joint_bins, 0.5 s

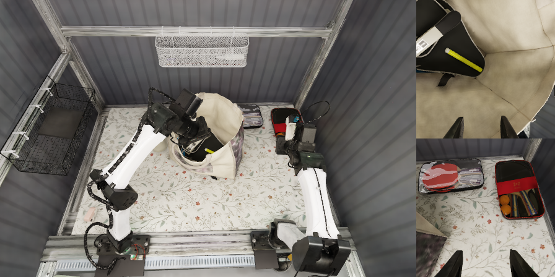R joints -9 61 61 -40 -3 -2, 322 -343 251, 75 -7 -65, -9 -100 0, 49. L joints -44 111 136 -81 7 -53, 304 -22 322, 31 -48 -82, 3 -86 51, 34. Camera -161 -16 970, 57 -3 -82, -3 -100 1

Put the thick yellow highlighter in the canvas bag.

128 128 128 128 128 128 135 154 98 110 119 127 171 93
